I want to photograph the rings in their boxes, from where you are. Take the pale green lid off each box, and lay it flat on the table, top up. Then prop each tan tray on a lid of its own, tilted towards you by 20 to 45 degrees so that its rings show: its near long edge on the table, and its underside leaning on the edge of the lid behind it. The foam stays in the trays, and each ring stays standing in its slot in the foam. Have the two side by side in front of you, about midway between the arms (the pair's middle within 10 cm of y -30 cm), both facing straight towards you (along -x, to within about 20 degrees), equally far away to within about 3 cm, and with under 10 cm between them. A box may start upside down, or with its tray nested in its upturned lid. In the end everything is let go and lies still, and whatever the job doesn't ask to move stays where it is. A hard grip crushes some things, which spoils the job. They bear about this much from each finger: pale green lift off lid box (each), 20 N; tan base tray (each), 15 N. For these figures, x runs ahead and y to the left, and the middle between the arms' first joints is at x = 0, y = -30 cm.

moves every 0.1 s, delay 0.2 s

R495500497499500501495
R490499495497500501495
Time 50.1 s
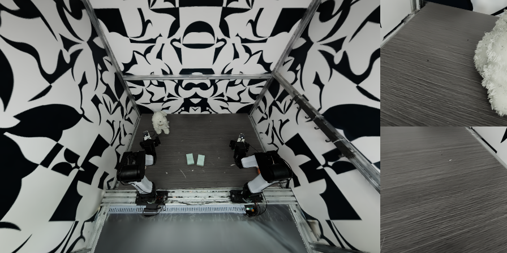C552 R600707379539531587592485464091 L418705381471535589594492534091

R477497487494499503495
R467492481492500505495
R453489471488501507495
R445492464483503508495
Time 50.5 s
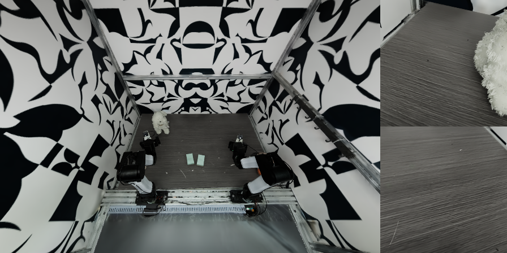C552 R593708375534537587594485470084 L418705381471535589594492534091

R440497454478504508495
R442503446473506507495
R446506440471508506495
R449505439471508504495
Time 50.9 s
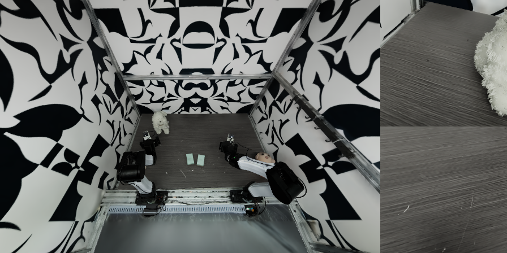C552 R565702367521552583598494480077 L418705381471535589594492534091

R451506439471508503495
R450505439471507503500
R450502441472506504500
R449499444473505504500
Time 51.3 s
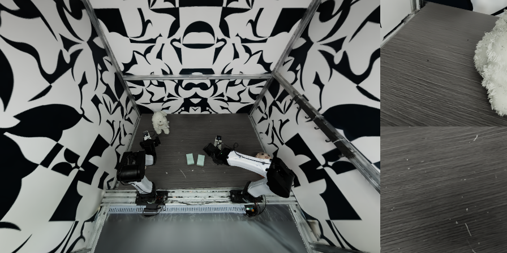C552 R540701351514573567598497482071 L418705381471535589594492534091

R459499451476505503500
R467499457479504502500
R482501468484504500500
R492501476488503498500
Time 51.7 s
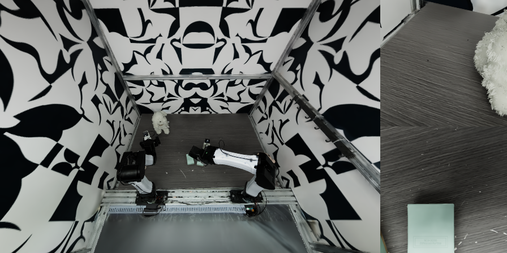C552 R520700337506587549598503482071 L418705381471535589594492534091

R501502485492503496500
R505501490495502496500
R506501494497501496500
R506500495499501496500
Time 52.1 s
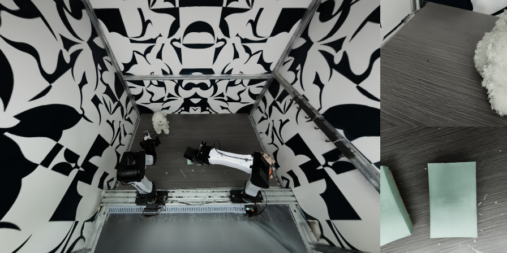C552 R516700332506591541598503479071 L418705381471535589594492534091

R505499496499501496500
R505499497499500496500
R504499498500500497500
R504500499
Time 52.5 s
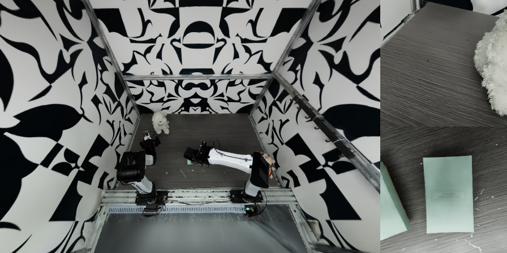C552 R517700331508592539598501479071 L418705381471535589594492534091

R502500500
hold
hold
hold
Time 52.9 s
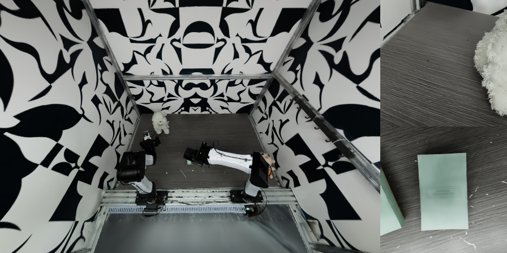C552 R518700331509592539598499479071 L418705381471535589594492534091

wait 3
R501510505494499501500
R501520509487498503500
R502537514477497505500
R502550517468496508500
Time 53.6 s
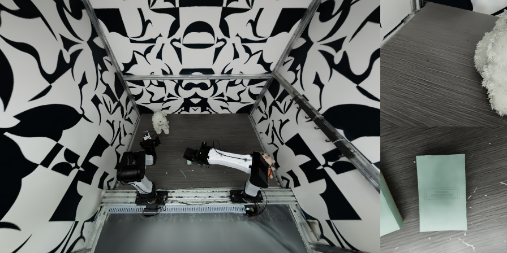C552 R518702332510593537598498479071 L418705381471535589594492534091

R499551509470494508500
R494545501475492509500
R490530493484492509500
R489521490490493508500
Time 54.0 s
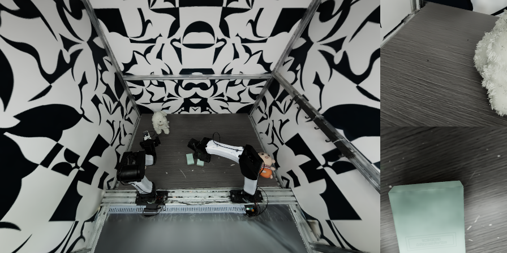C552 R522717339508599512597495477071 L418705381471535589594492534091

R493515492493496506500
R495513493495497504500
R497511494496498503495
R499509494496498502495
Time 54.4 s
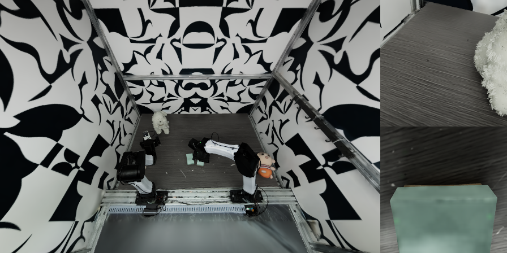C552 R519721338502600507598499482071 L418705381471535589594492534091

R500507494496499502495
R500506494496499502495
R500506494496499502495
R501506494496499502495
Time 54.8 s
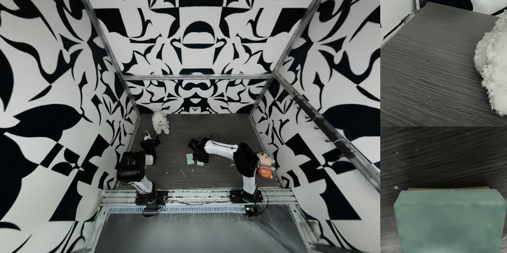C552 R518722338502600507598499482064 L418705381471535589594492534091

R501504495496499501495
R500502497497499501495
R500500499499500501495
R500500500500500500495
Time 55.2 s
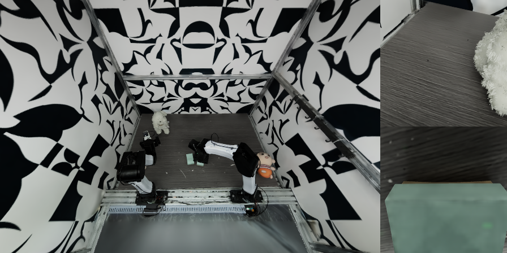C552 R518723336501600504599500483057 L418705381471535589594492534091

R501500501500500500495
R501500501500500500495
R501500501500500500495
R500499500500500500495
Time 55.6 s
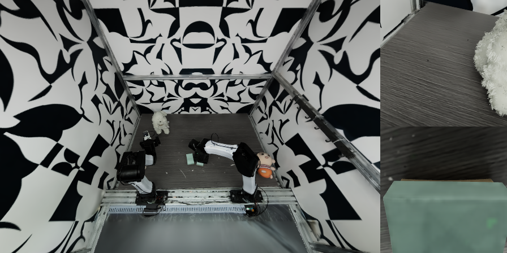C552 R518723336500600503599500483050 L418705381471535589594492534091

R500500500500500500495
R500500500500500500495
R500500500500500500509
hold
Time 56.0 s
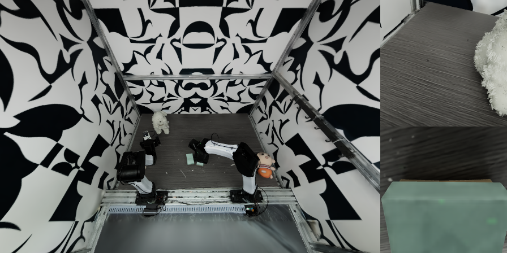C552 R518723336500600503599500483050 L418705381471535589594492534091

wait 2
R500496500
R500492500
R500486500
R500479500
R500476501
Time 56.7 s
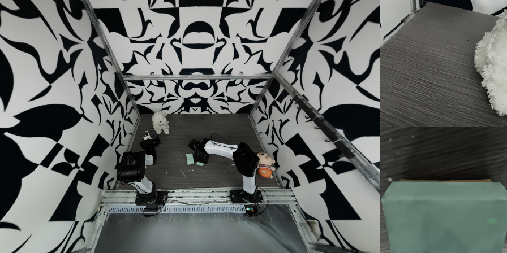C552 R519723336501600503599500483050 L418705381471535589594492534091

R498475502
R499479502
R498482501
R498483501
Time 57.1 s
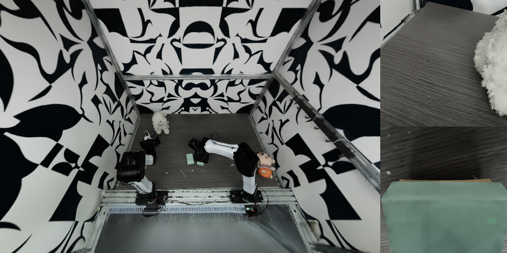C552 R519721335502600501599498483050 L418705381471535589594492534091

R497484502502500502500
R496484503503500503500
R496484503503500503500
R496485503503500503500
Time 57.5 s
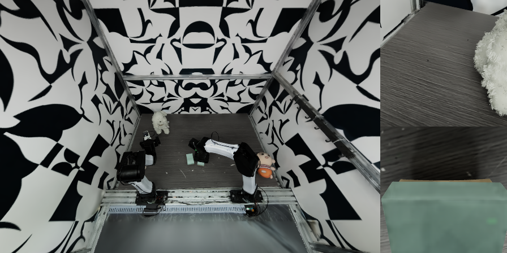C552 R520720335503600501599497483050 L418705381471535589594492534091

R497489502
R498494501
hold
R501502499
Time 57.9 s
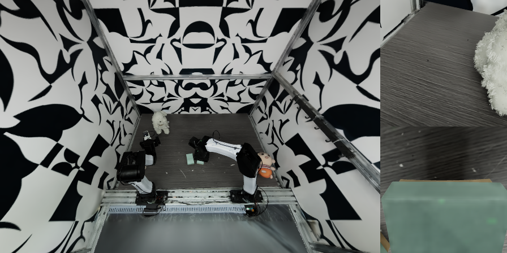C552 R518716336500600503599501483050 L418705381471535589594492534091

hold
hold
hold
hold
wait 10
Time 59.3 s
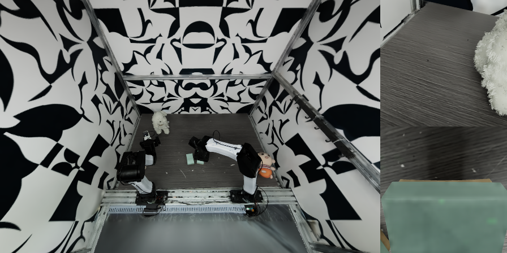C552 R519716336500600503599501483050 L418705381471535589594492534091

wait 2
R499494501 L503499499500502500495
R498487502 L507498498501504500495
R496477503 L516495494502511499495
R494467505 L525491491503516499495
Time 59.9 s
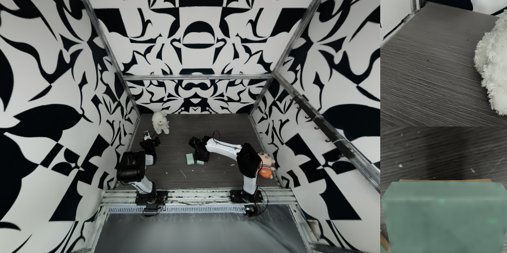C552 R519716336501600503599500483050 L418705381471535589594492534086

R495470505503497503500 L538484487506525499495
R499478503505495503500 L547478486508531499495
R502485501508490506500 L558475482509539498495
R502487503512486509500 L567473480510545498495
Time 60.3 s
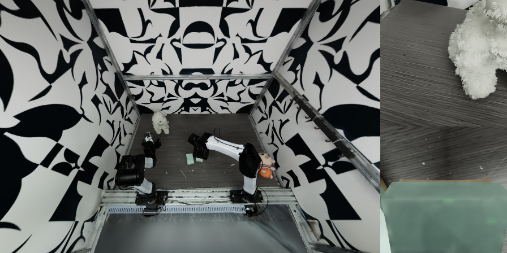C552 R516708338498600506599503484050 L427703377490534594598488515080

R498486507518481514500 L573472477510548498495
R493484512523478518500 L575474474510550498495
R488480517528474522500 L576477471509551498500
R484477520531471525500 L578478468509553497500
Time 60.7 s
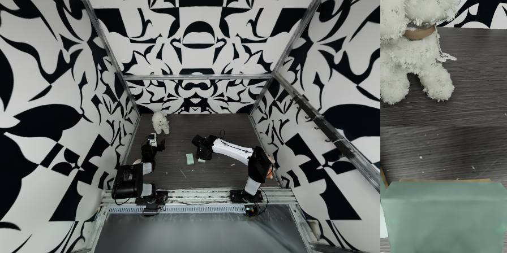C552 R520706336488598516599512500050 L448694373531523592595485472073

R482474524533469528500 L578475466510553497500
R479471525534467530500 L578470466512553497500
R475468523535465531500 L575467468513552497500
R473464521537464531500 L571468467513551497500
